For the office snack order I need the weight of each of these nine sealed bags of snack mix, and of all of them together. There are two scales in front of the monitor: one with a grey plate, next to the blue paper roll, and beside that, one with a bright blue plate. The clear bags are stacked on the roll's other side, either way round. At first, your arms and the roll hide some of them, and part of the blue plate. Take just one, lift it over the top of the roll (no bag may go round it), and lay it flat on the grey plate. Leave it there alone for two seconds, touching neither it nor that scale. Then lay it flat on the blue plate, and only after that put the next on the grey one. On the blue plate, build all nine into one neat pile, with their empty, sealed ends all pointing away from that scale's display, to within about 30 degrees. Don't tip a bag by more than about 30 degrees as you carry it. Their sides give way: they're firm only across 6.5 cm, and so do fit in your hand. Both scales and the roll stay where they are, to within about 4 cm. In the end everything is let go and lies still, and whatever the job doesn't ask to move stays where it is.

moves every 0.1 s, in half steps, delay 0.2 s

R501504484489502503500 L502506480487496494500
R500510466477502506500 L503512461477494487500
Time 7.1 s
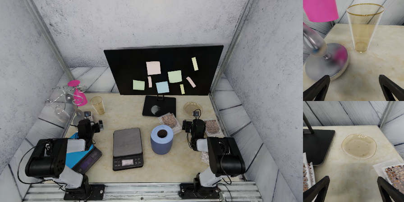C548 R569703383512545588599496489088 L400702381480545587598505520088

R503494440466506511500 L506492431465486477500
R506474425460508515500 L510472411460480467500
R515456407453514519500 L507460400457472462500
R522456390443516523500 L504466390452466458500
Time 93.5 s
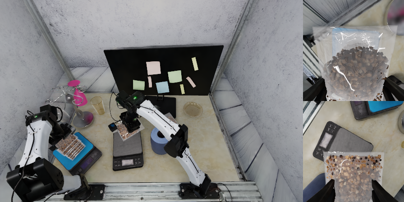C548 R464674349468595496438482577057 L380680334483598509549500587087

R503658482485428481490 L497426503502500501500
R515622479485454481490 L498454501
R516588482486474485490 L502482494493500496500
R510548486490488491490 L503502490491500495500
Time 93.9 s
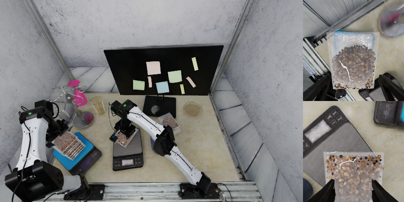C548 R458698349479596483413489548057 L380670335481597513549498587087

R507524490493494496490 L502502494493500496500
R507514492493496496490
R507512492493496496490
R507510490493498496531
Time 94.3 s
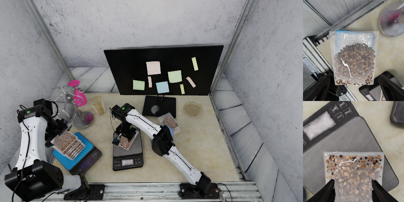C548 R459705348483596479410494542057 L380669334482598511549499587087

R513510485492498493531
R515510486492498493527
R511502491495498496500
R511502493
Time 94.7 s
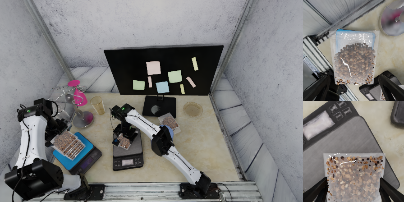C548 R458706348483596478409494542086 L380669334483598510549500587087

R511500493
R507466496501504502500
R507440498505506506500
R527396514508534507500
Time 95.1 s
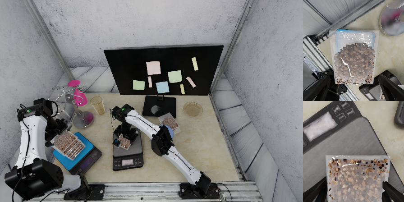C548 R459708347485596475409496541086 L380669334483598510549500587087

R550356529509562505500
R572344545508586502500 L528500496500496500500
R581356564510598503500 L555502491501490498500
R596398562501602496500 L603502489500490500500
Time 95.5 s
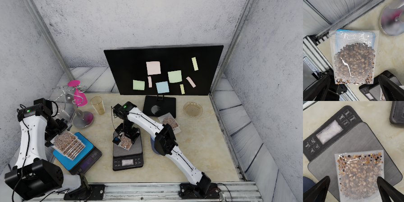C548 R463697347482596477416496553086 L380669334483598510549500587087

R595428560498604493500 L637504481500488500500
R591440565497602495500 L656508488496512501500
R590436571502600501500 L654514496493532502500
R605436582503598503500 L635520509491554502500
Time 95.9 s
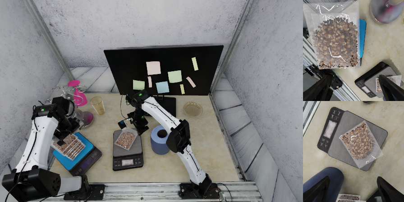C548 R479681354476596486450500587086 L399668336486598512555498584087

R620436588507596506500 L619524521491570502500
R629458599509594505500 L605524532495578503500
R634482605510592501500 L603518539501586498500
R613508603515594500500 L606518542505592497500
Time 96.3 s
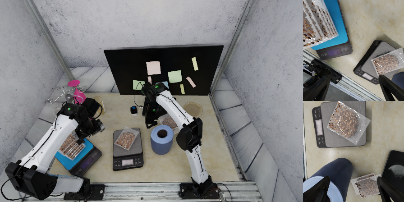C548 R497674364473596493496506600086 L423671337490599511579502562087

R595526600517598499500 L606522544507594496500
R578538594523600501500 L607530547512596495500
R567540597530602503500 L610536550514596496500
R558556592534600504500 L612558546516594496500
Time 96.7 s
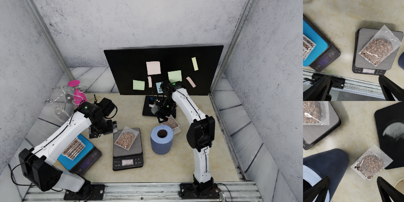C548 R517679373476597499537510592086 L438674342495599513597501526087

R552568591536598505500 L611580541516592496500
R540568575533576501500 L575594520509570498500
R528558561529556500500 L542594506502548501500
R512518558531534501500 L520560504502528499500
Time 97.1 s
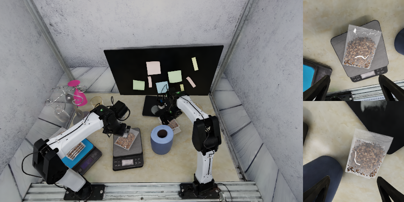C548 R528697377484598508577508563086 L455684347504598518597500475087

R503488559531520501500 L515530506505516497500
R499468558531514501500 L512510510506508495500
R501466552529510502500 L507508504503504497500
R500466548527508502500 L504510499
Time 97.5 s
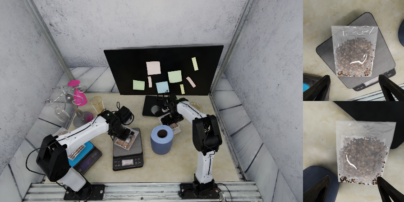C548 R531706377487599511586506551086 L458693347506598516592501461087

R501468544525506501500 L501510498
R501470538523506501500 L501508496
R502478530516504501500 L501504498
R501488519510502501500
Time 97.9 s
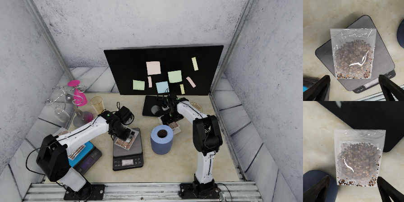C548 R530704381487598518587503549086 L459694348507598518592500460087

R502498509
hold
hold
hold
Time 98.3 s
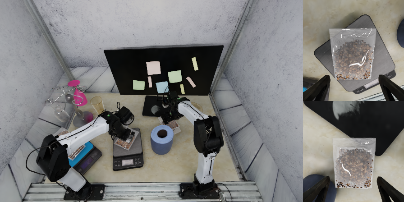C548 R531701384487596524588500547086 L459694348508598518591500459087

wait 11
R501522498 L502528509
R502544499 L504556520
R502560501 L506574521
R499566504 L508578521
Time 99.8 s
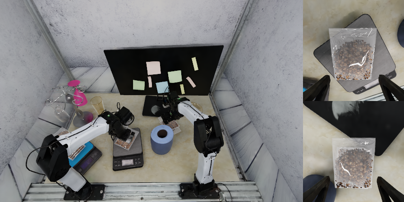C548 R531702384487596524588500547086 L459694348508598518591500459087

R497554511 L509548519
R495550511 L509520519506502495500
R495538509 L509504519506502495500
R496528507 L506502514
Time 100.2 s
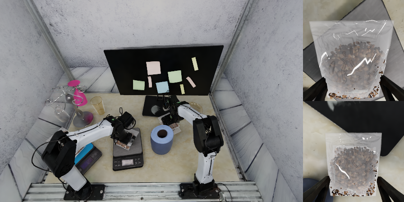C548 R532709383487596524588500547086 L459706348506599515591501459087

R496524505 L501504511
R498524501 L500504508
R498524499 L500504508
R499522498 L498504506
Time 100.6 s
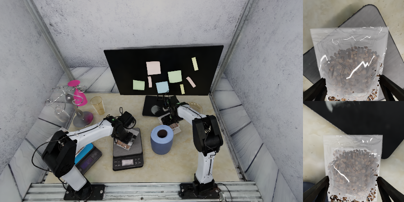C548 R531710384487596525588500547086 L460706349508598517591500458087

R499514498498500499460 L499502504500498500460
R498504499500500500460 L499500502500498500460
R498500499500500500460 L501498502502500501460
R500500500500500500460 L502498501502500501460
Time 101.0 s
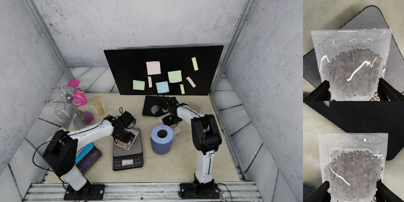C548 R531713384487596524588500547064 L460707350508598517591500458064

R500500500500500500460 L499498502502500501460
R500498500500500500460 L499498502502500501460
R503476490494500498490 L492476491495494503490
R506454481490500497490 L485454481490488505490
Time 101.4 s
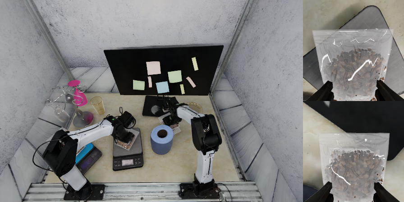C548 R531713384487596524588500547059 L460707350508598517591500458059

R510402482489496497490 L462412474488464505490
R510354488490494497490 L438378469489438503490
R505314491498492499490 L415370462491418502490
R502302480500490500490 L401376456493408502490
R489326438498490501490 L395400448492406506490
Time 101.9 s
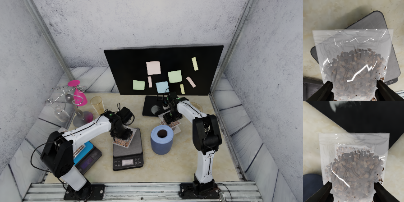C548 R531701384488597520587501549059 L457696349505599514596499473059

R476344407498490501490 L392418443491404508490
R457388364498488501490 L392428441493404508490
R439412340501488504490 L392430443497406510490
R439438327503492503490 L389432444502408509490
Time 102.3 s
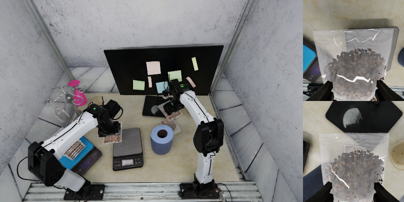C548 R529677381486597522585500553059 L443681344499599512598498518059

R446458331503496503490 L386436447505408510490
R462472370504500499490 L374442448512414510490
R474480405504502499490 L363444449516420511490
R493482452506506500490 L344458456511440512490
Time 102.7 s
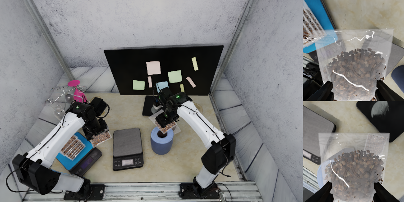C548 R516669354482597519578502562060 L427672339492599511580499560059

R506482479506508500490 L332472462502458513490
R514480496506510500490 L329496478495480511490
R513478498508508500490 L337510493491498510490
R513478498508506500490 L375516505493506504490
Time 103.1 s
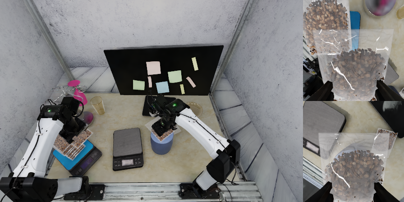C548 R513670345483597518577502563060 L401666334485598513551496586059

R511478497508504500490 L412518513498508501490
R509480497506504500490 L456504514502512501490
R507486498 L484492512506512502490
R502492499 L496488507504508501490
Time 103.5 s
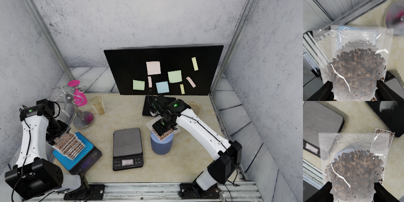C548 R514669346483597520579501562060 L381670333483598506544502590059

R498496499 L499488504504504501490
R496494501 L499488504
R495494503 L499490502
R497496503 L498492501
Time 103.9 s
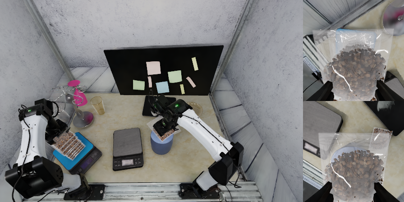C548 R515668345484597521580500560060 L380671334484598508548501587059

L500494500
L501496498
hold
hold
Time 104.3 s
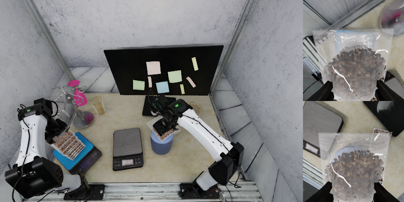C548 R514667345484596522580500561060 L379670335483598509549500587059

hold
R479502502 L506516495
R458502502499500502490 L508532494
R415504506498498501490 L509530492
R384512509496496499490 L506520495
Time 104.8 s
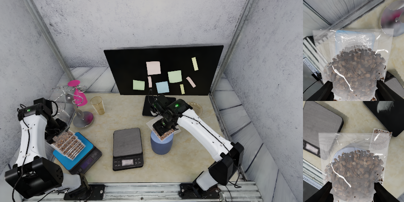C548 R513666345483596522579500561060 L379670335483598509549500587059

R361522511497492497490 L501506502
R357528510495492494490 L501504502
R357538511497490497490 L504506499502500501529
R358546514501490498490 L504506499502500501529
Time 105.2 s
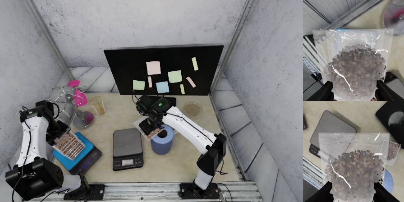C548 R493666346480596521575501566060 L380673334484598508549501587059

R368574515501488498490 L502506499500500500525
R371592518504488501490 L502504499
R399622518503488503490 L504486495
R417638519505488504490 L507466490494500498500
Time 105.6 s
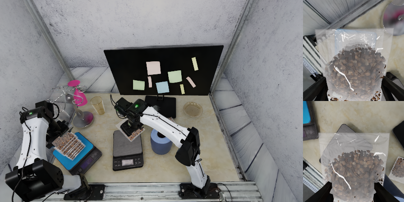C548 R470673347478596520569501572060 L380673334483598510549500587087

R450646514503490503490 L504444495498500499500
R465648512502490501490 L499430504501500502500
R482626505501492498490 L500456500
R491600502499494498490 L502484494494500498500
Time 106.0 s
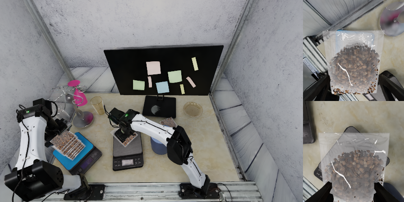C548 R461693348478596518566500575060 L380667334482598512549498587087

R491560502 L503502490490500497500
R491538502 L502504494492500498500
R494528500 L501502498494500498500
R499530498
